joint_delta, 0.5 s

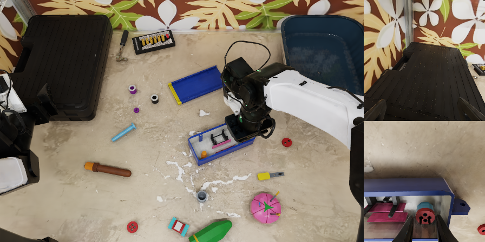R joints 31 118 86 -57 0 8, 334 -105 34, 0 0 -100, 40 -92 0, 30. L joints 24 96 26 60 12 -2, 402 447 135, 96 21 -18, 22 -97 7, 93. Camera 18 24 703, 47 5 -88, 3 -100 -4

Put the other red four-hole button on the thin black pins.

R539472569400501554499 L548488535455569520500
